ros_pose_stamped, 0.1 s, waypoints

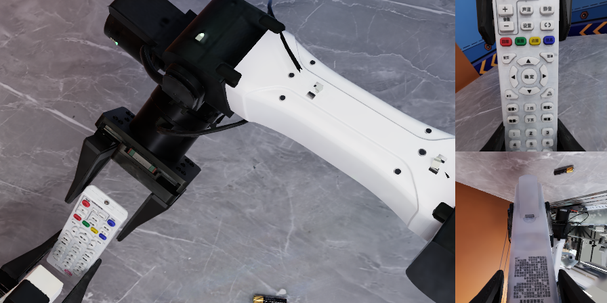R 310 76 209, -41 79 -46, -81 -54 -21, 55. L 295 131 126, 57 -80 -17, -81 -53 -25, 49. Camera 150 -3 768, 30 -10 -95, -32 -95 0
right_pose: {position: {x: 0.3100, y: 0.0756, z: 0.2092}, orientation: {x: -0.776, y: 0.353, z: 0.412, w: 0.320}}
right_gripper: {position: 0.0547}
left_pose: {position: {x: 0.2951, y: 0.1310, z: 0.1265}, orientation: {x: 0.628, y: -0.433, z: 0.607, w: 0.221}}
left_gripper: {position: 0.0486}

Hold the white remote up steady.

right_pose: {position: {x: 0.3079, y: 0.0733, z: 0.2203}, orientation: {x: -0.783, y: 0.355, z: 0.394, w: 0.324}}
right_gripper: {position: 0.0133}
left_pose: {position: {x: 0.2950, y: 0.1304, z: 0.1267}, orientation: {x: 0.625, y: -0.436, z: 0.609, w: 0.219}}
left_gripper: {position: 0.0062}
